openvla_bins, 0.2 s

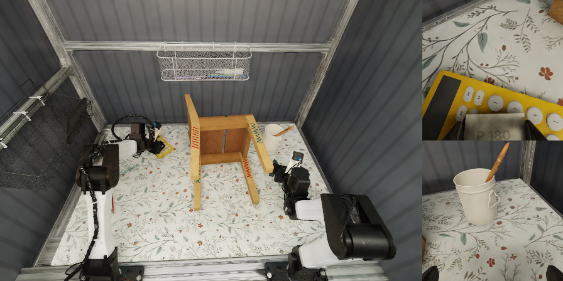R 319 102 846, 17 -51 84, 98 20 -7, 93. L -276 18 1043, 28 -1 96, 89 39 -25, 55. Camera 805, 2 -68 -73

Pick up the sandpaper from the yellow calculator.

128 128 128 128 128 128 255 128 128 129 128 128 128 135
